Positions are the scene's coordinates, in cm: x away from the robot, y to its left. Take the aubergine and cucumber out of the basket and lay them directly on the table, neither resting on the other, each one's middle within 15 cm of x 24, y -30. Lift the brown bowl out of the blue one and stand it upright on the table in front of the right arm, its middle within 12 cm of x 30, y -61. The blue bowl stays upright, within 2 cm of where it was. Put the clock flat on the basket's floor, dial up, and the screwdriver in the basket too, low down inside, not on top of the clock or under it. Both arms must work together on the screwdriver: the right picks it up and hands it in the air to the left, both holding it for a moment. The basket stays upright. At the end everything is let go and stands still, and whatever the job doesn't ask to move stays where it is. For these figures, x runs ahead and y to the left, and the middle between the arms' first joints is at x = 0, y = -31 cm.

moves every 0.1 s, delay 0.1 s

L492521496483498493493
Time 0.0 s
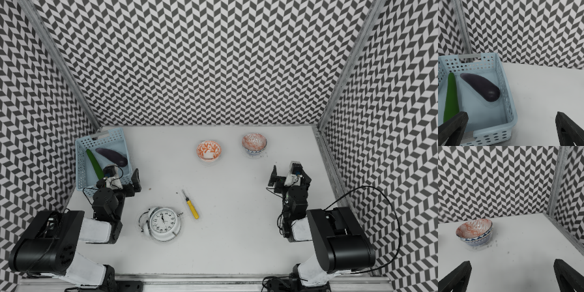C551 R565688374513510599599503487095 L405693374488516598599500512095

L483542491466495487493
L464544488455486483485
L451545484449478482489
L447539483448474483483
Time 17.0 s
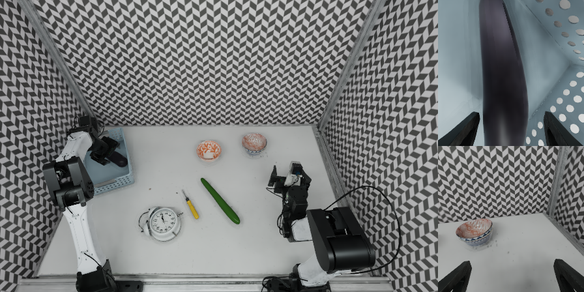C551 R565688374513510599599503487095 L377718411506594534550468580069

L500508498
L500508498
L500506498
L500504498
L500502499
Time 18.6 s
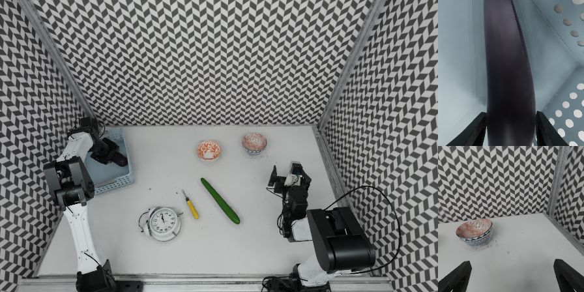C551 R565688374513510599599503487095 L377720411506594533550469581046

L500500499500500500460
L500500499500500500460
L500500499500500500460
L505481491497502500490
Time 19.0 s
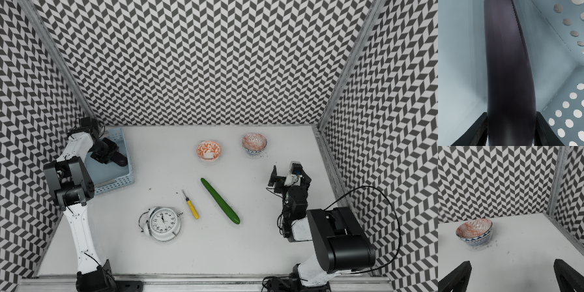C551 R565688374513510599599503487095 L377720411506594533550469581046

L509462483495504501490
L512443473494506502490
L514428468495508503490
L522419472502515506490
L529416478508521508490
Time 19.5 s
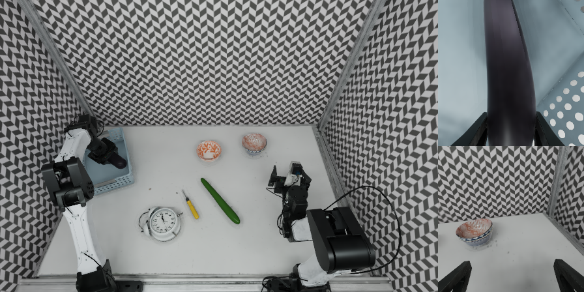C551 R565688374513510599599503487095 L380710402507597523556477580046

L544436470508530509490
L557461457503535509490
L567483446498539506490
L571490446499541503490
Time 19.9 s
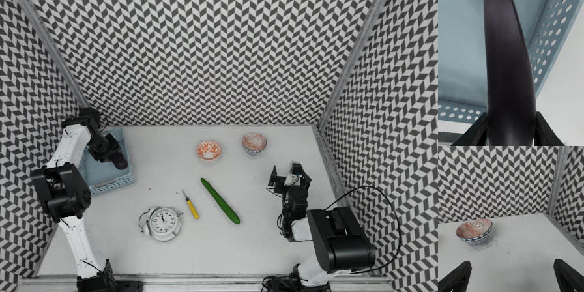C551 R565688374513510599599503487095 L397698389508598520580481558046

L570491442498541500490
L569490437497540499490
L568488438498540498490
L568491437498539496490
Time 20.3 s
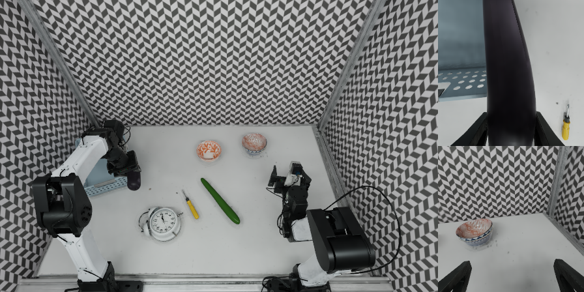C551 R565688374513510599599503487095 L416700373512599510596486526046

L568491442500539495490
L568491447502538493490
L569491448503538492490
L570492447502538490490
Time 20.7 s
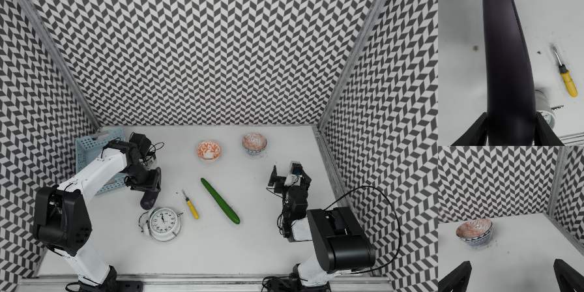C551 R565688374513510599599503487095 L441701352516599498597484480046

L570496445500537490490
L570500444498537489490
L570499442499537488490
L570497442499537486490
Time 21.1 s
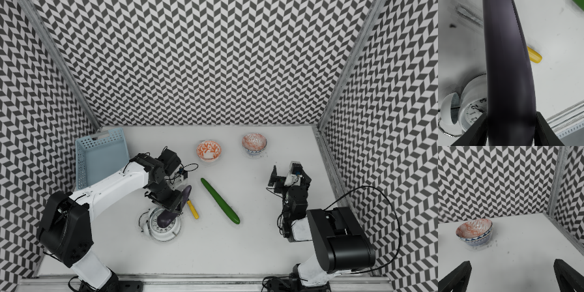C551 R565688374513510599599503487095 L463704334519598489579478442046

L567499446500534485490
L565502451500532484490
L552516463500524486490
L540527473500517488490
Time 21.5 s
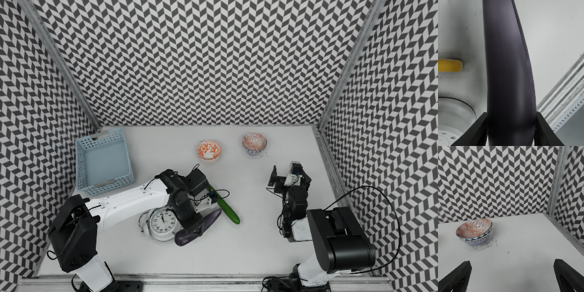C551 R565688374513510599599503487095 L483706318523596481550472418046

L522533486500508493490
L511532496500501496490
L507524501500498496490
L505517501500498496490
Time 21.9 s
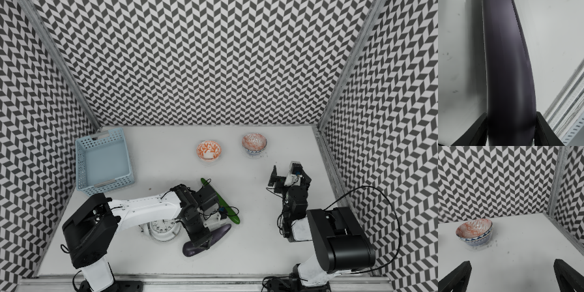C551 R565688374513510599599503487095 L485719314522595479545471416046

L504510500499498497490
L503505499
L503502499
L503499500
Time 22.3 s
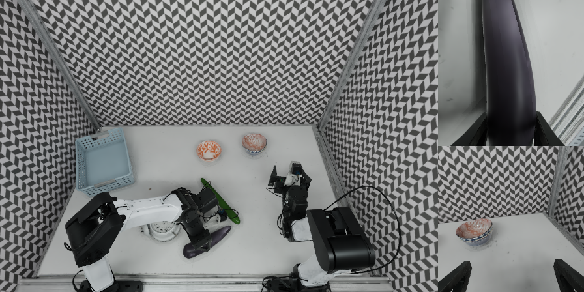C551 R565688374513510599599503487095 L485721314523595479545471416046

L503499500499499498525
L503500499499499498525
L503500499499499498522
L502498499
